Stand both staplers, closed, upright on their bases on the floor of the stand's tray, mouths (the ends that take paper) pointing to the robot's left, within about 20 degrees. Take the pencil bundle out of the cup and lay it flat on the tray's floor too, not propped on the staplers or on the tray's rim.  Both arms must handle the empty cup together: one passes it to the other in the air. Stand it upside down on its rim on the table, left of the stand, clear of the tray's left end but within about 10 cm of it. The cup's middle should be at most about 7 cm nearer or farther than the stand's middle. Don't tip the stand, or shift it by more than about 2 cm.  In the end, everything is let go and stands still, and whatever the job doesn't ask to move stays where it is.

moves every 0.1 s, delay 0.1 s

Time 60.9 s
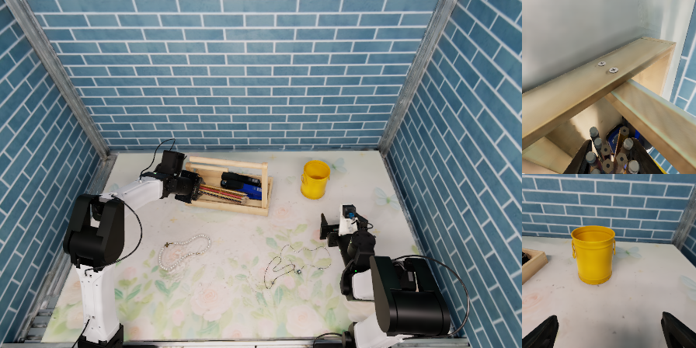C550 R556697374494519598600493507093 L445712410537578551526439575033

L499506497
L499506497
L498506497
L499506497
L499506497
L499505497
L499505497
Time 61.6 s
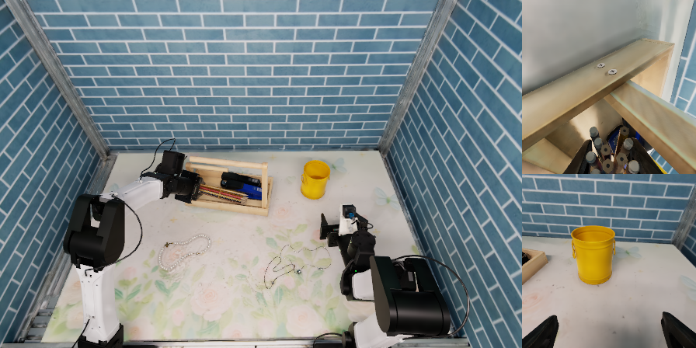C550 R556697374494519598600493507093 L445712410536578552527439574033

L499504498
L499502499
hold
hold
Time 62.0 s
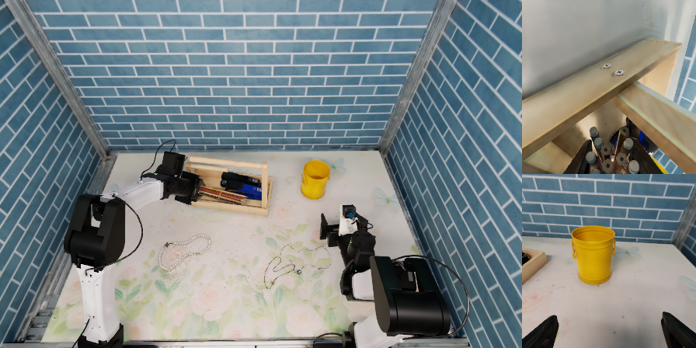C550 R556697374494519598600493507093 L445713410536578551527439575033

hold
L500500499500500500514
L500500499500500500510
L500501499500500500509
L500500499
L497497498
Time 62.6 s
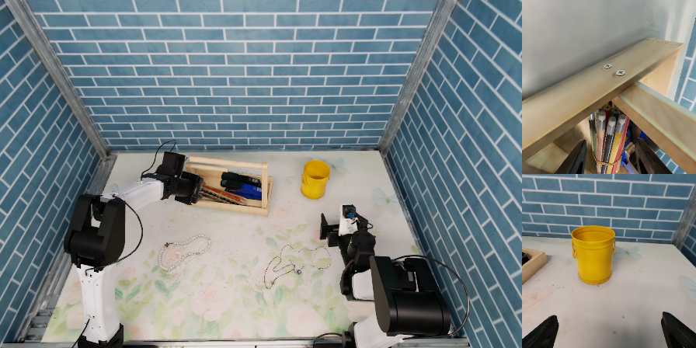C550 R556697374494519598600493507093 L445713410536578551527439575043

L494494498
L495493498
L497493498
L497493498
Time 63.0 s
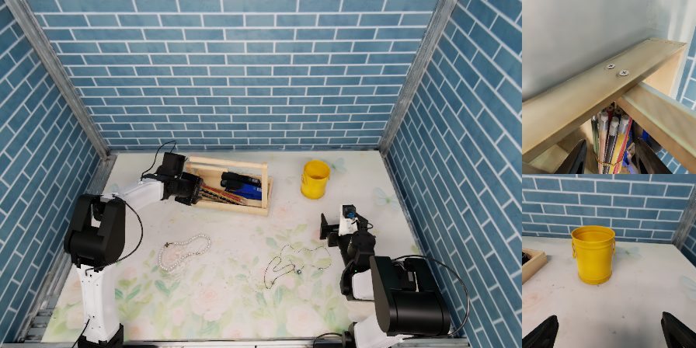C550 R556697374494519598600493507093 L445714409536579550528440575043

L497492499
L497493499
L496492499
L497493499
L497493499
L497493499
L498494500
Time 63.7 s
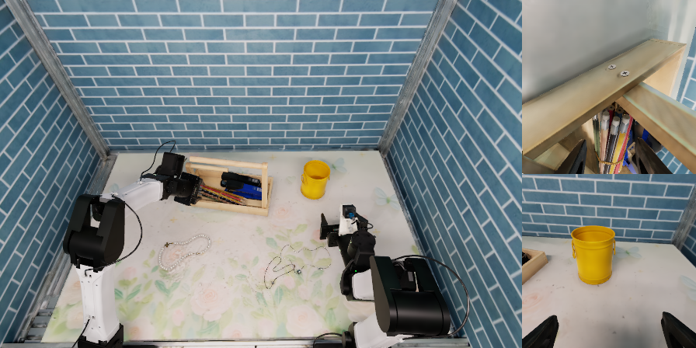C550 R556697374494519598600493507093 L444713409535579550528440575043

L499496500
hold
hold
hold
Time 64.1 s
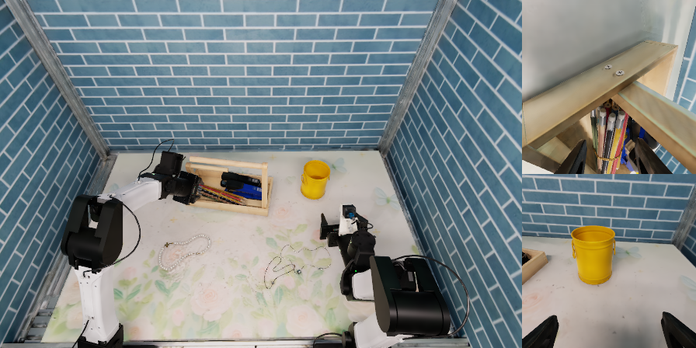C550 R556697374494519598600493507093 L444712409535579551528439574043

R505515505488506505460 L499498496
R509530509476513509460 L497495491498500500500
R508521518474516512469 L502483490502500500500
R506509521475517512488 L508471493507501499500
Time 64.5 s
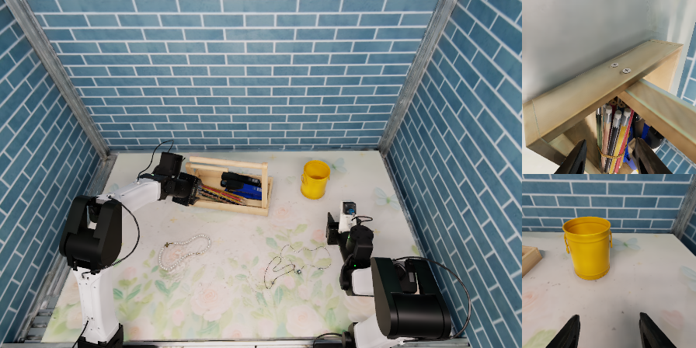C550 R557700377498528596600498502051 L443712407535579550528440575043

R505501518475518511494 L507474483504500500500
R505498513475518510500 L504483474500499500500
R503502508473518508500 L500491463496497501500
R502507504471518507500 L495497455494496501500
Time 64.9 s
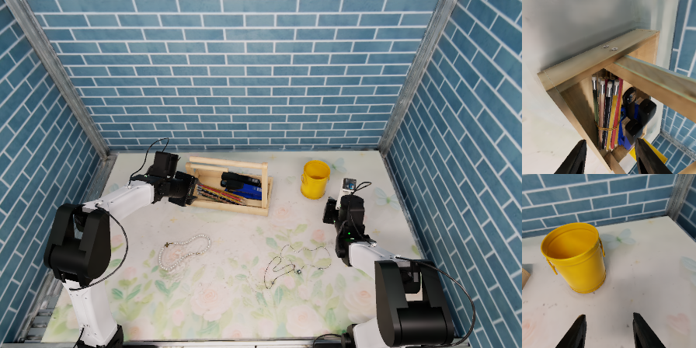C550 R557694387508545589599507487043 L443703401536577552528438573043

R501507502470518506500 L507490437489504495500
R502507501470517505500 L521481422486513489500
R502507499471517504500 L521455426488519479500
R501506498472516504500 L515435434491521471500
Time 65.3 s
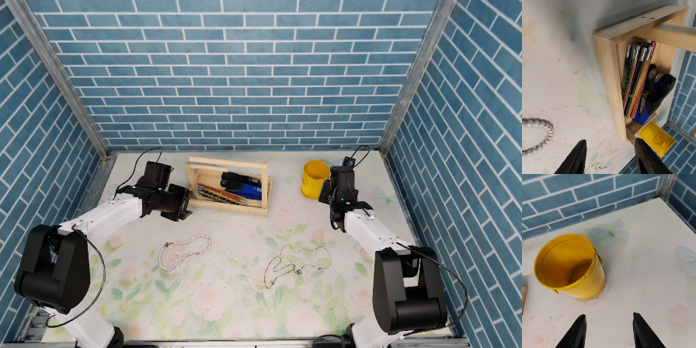C550 R556688394516562577595510471043 L444698381542579544529442577043

R501509499472516503500 L503437444495518470500
R500512499472515502500 L494446449496514471500
R501513498473515502500 L495462459499511479500
R502514496474514501500 L496475469500507485500
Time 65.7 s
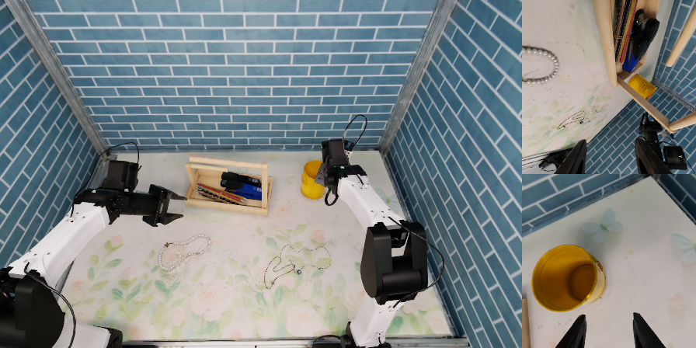C550 R555686401522577560590507457043 L442677366566565538522435573043

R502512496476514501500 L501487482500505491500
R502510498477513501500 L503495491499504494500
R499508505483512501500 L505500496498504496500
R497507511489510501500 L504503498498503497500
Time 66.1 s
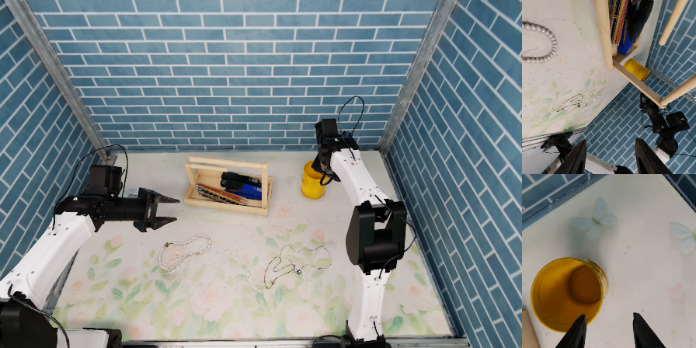C550 R555686408525586545584503446043 L440671360572558537519432571043

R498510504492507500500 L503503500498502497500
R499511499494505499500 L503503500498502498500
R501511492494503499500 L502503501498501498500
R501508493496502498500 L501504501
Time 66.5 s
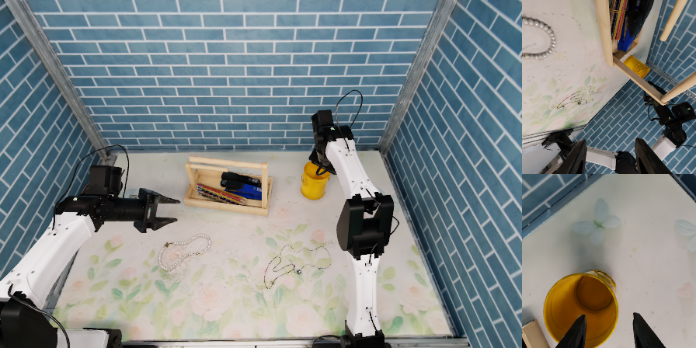C550 R554686413526588540581504441043 L441671360574557535519432571043

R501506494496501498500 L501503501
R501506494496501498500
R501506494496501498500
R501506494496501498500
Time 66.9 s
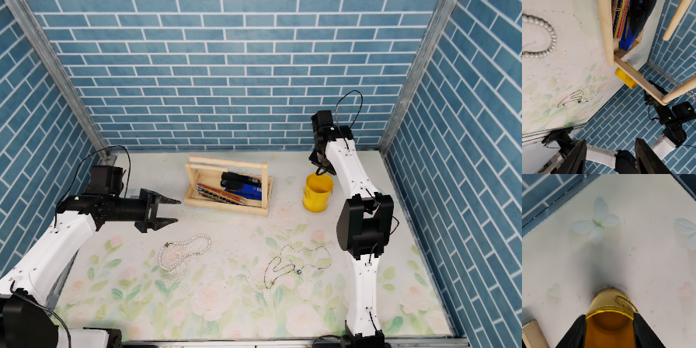C550 R554686412526588540580503440043 L441672360575557534519433571043

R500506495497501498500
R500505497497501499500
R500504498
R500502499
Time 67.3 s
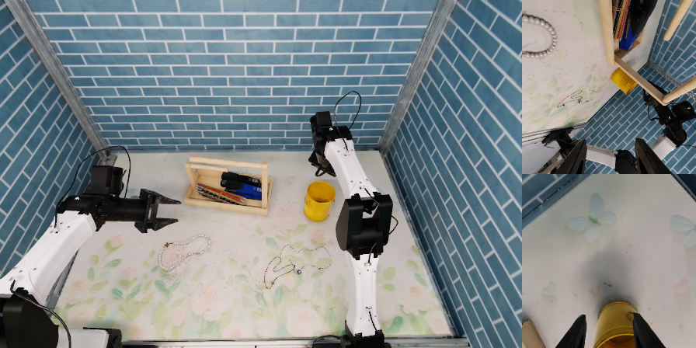C550 R554688411527589537580501440043 L441672360575557534519433572043

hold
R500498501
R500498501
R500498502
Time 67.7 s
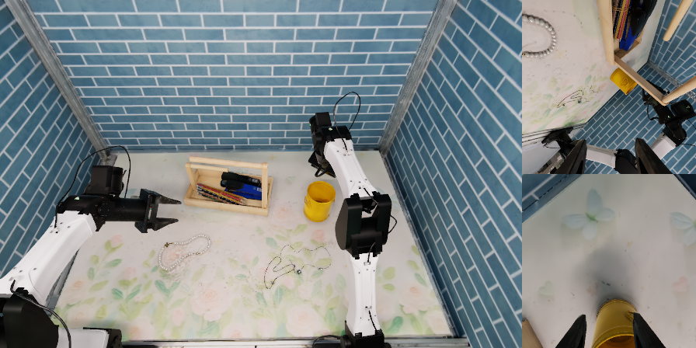C550 R554688411528589536580500439043 L441672360575557534519433572043

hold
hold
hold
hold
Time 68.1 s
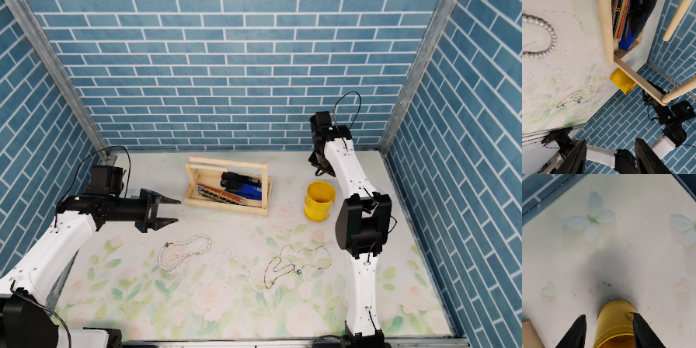C550 R554688411528589536580500439043 L441672360575557534519433572043

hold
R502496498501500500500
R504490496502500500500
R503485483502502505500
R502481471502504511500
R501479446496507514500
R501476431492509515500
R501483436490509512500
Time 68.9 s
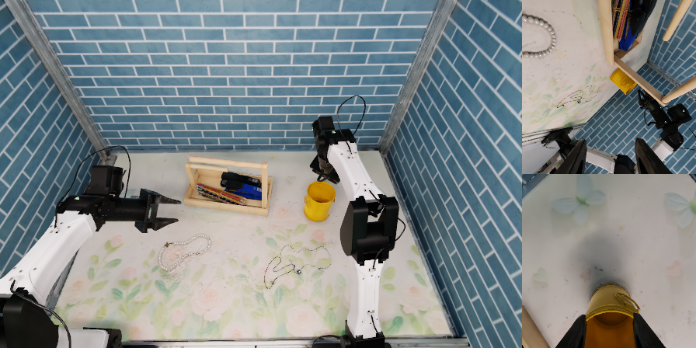C550 R554687401523592531577502437043 L441672360575557534519433572043

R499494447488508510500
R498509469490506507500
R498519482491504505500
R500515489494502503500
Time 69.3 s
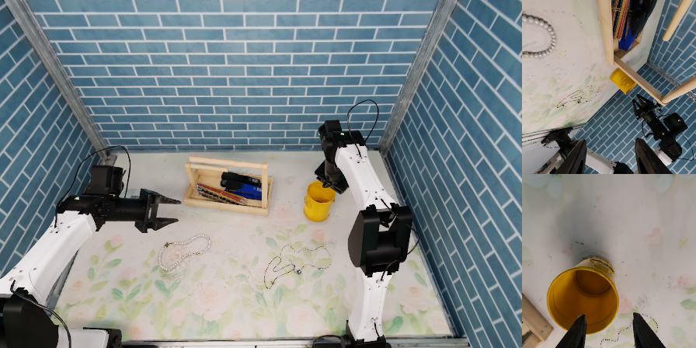C550 R554685388518596521573501431043 L441672360575557534519433572043

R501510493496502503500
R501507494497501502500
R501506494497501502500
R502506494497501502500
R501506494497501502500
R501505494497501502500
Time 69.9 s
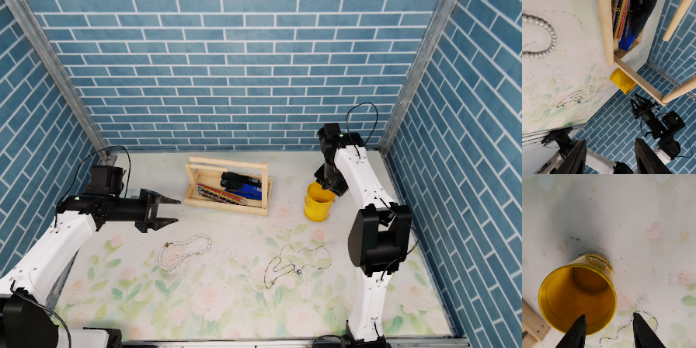C550 R553687387517597518572501431043 L441672360575557534519433572043

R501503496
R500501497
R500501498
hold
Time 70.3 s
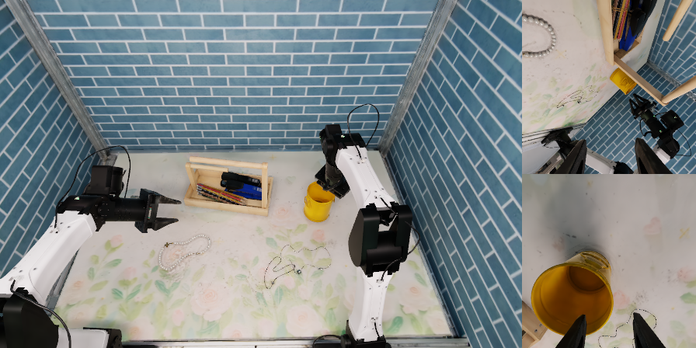C550 R554688386516597516571500430043 L441672360575557534519433572043

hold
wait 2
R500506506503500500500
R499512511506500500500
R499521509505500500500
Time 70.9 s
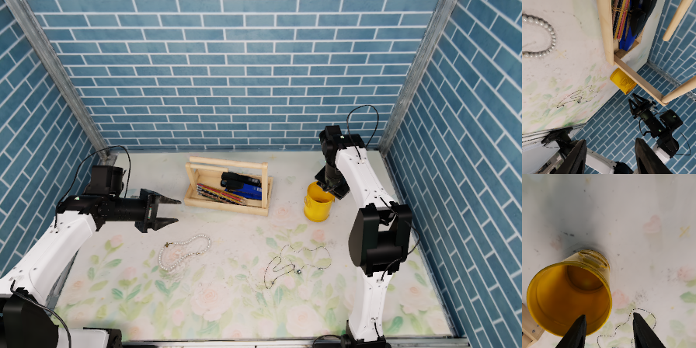C550 R554690385516598515571499430043 L441672360575557534519433572043

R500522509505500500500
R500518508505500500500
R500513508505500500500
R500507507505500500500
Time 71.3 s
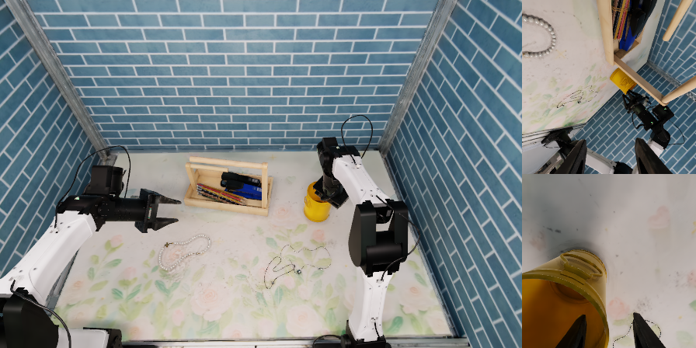C550 R554700384516598512571497430043 L441672360575557534519433572043

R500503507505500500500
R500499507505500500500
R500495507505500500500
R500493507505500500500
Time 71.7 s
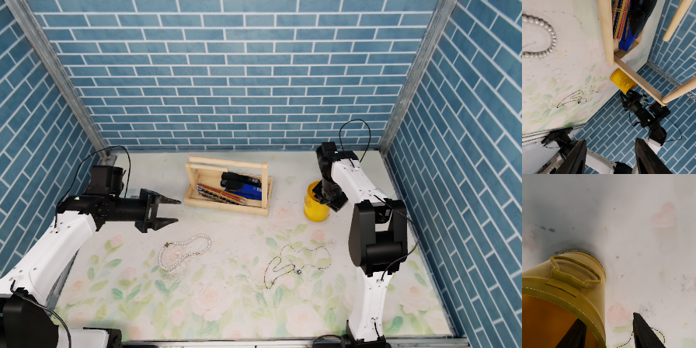C550 R554704384516598513571497430043 L441672360575557534519433572043

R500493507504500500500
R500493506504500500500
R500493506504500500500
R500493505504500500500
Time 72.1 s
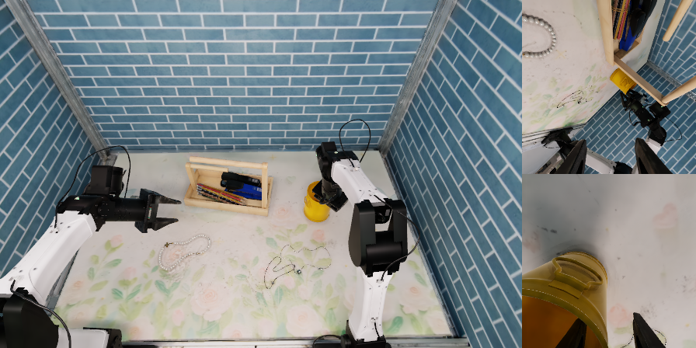C550 R554704385516598513571498430043 L441672360575557534519433572043

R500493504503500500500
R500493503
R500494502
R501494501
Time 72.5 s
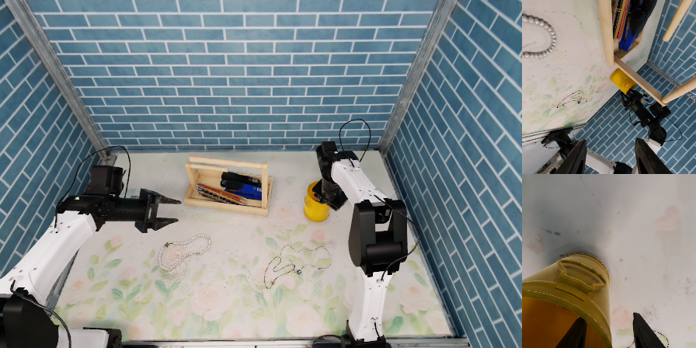C550 R554704385516598515571499430043 L441672360575557534519433572043

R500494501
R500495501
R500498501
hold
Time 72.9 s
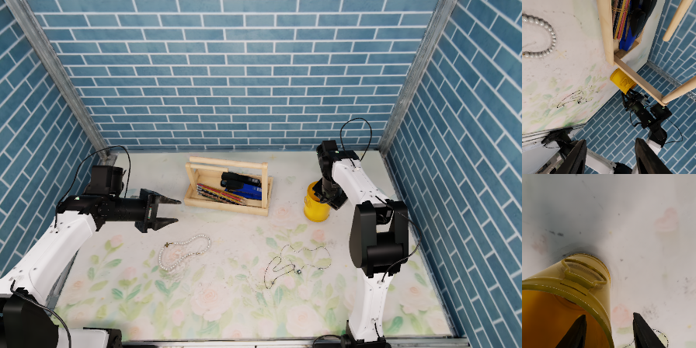C550 R554702386516597516571500430043 L441672360575557534519433572043

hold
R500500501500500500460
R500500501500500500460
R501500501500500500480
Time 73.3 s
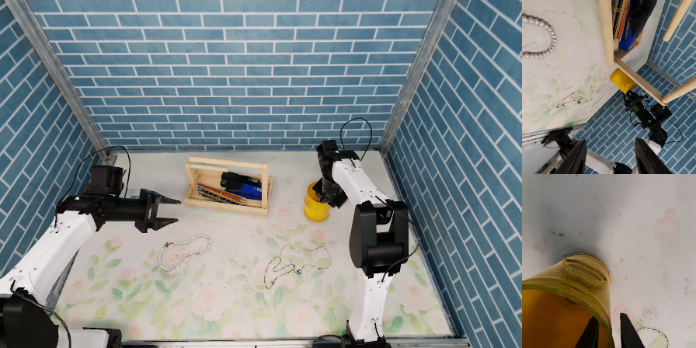C550 R554702386516597516571500430013 L441672360575557534519433572043

R500502500
R500502500
R500502500
R500502500
R500502500
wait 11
R499488495498500501496 L496493503502505500540
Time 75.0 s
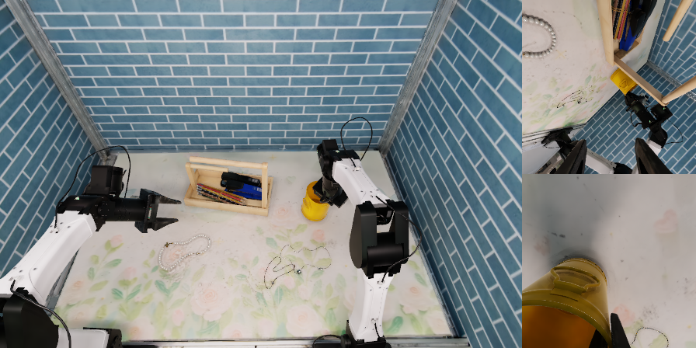C550 R554702386516597517571501430005 L441672360575557534519433572043

R499475491496499502496 L492485506504510500540
R492468494500496507496 L495486510504509499531
R486469496504493511496 L502488510504507498511
R479481478505493516496 L506494502502506498506
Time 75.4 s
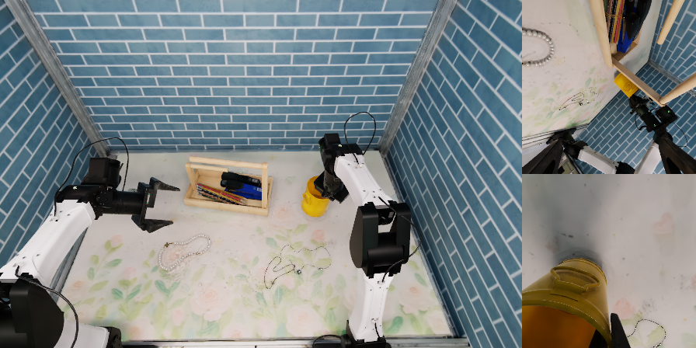C550 R553696387512598518572503430005 L439671364575558532523432569089

R473483462506493520496 L506494500501504498500
R458483444506495521496 L504491500502503498500
R444482441506496521496 L504489499502503497500
R432478451509498520496 L504489499502503497500
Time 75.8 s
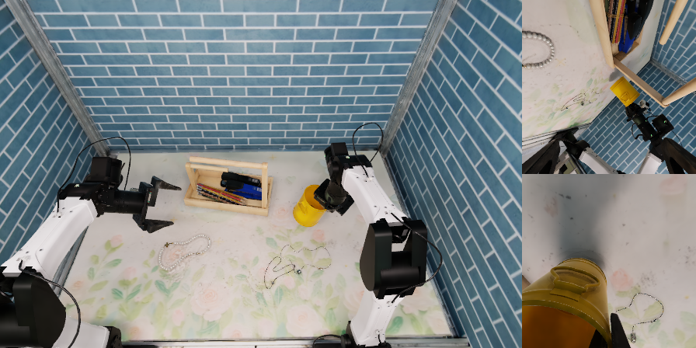C550 R547694373496598519573516433005 L439672364575558530524432569092

R422475460511500520496 L504489499502503497500
R417470479518503521496 L504491499501502498500
R415466493523506522496 L503495499
R410465506528507526496 L502498499
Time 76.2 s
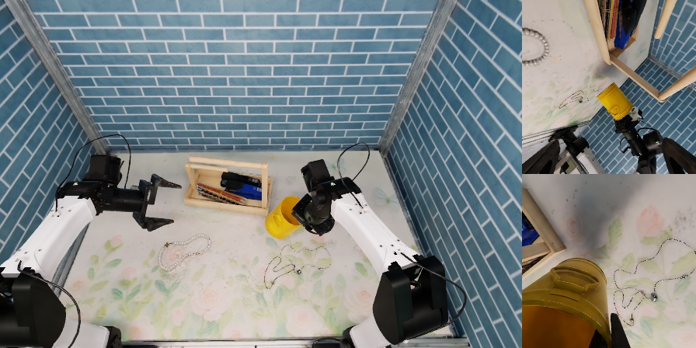C550 R523688359480594529572534440005 L440670364577556530524430567092

R407465516530507529496
R410474521529508531496
R413478525528509532496
R421479523526510533496
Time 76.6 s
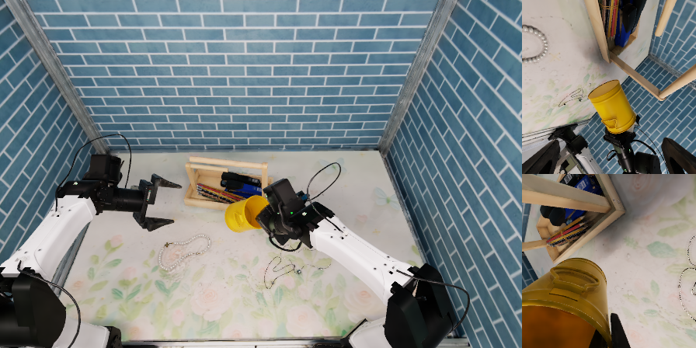C550 R495685358461578548561562450005 L440669364578556529524431568092

R426478519524509533496
R440478512521508531496
R450477507519507529496
R463475504516506525496
